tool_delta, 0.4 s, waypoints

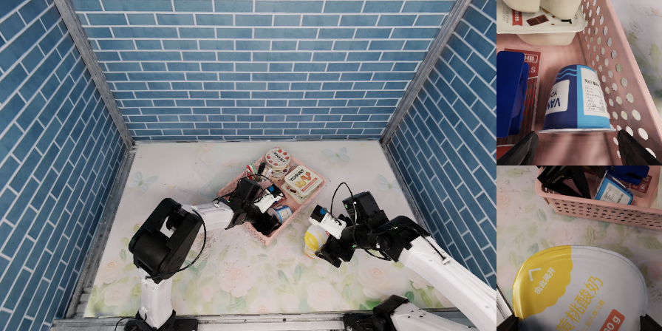R 234 731 324, -40 87 28, 57 0 82, 85. L 90 822 451, 66 70 26, 53 -20 -82, 79. Camera 874, 1 77 64, 100 -1 0

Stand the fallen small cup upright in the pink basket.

R500500500500500500487 L499499514502499500499
